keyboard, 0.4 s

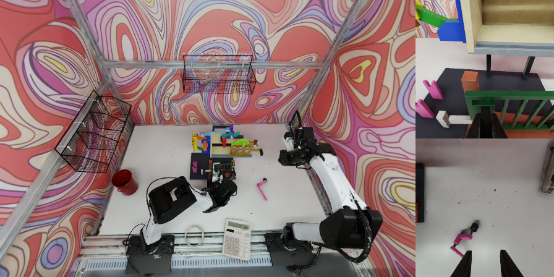R 368 690 440, -6 91 42, 100 5 2, 29. L 43 802 443, -11 25 96, 99 1 11, 9. Camera 890, 1 77 64, 100 -1 0

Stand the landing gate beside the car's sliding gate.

L> f1 w1 x9
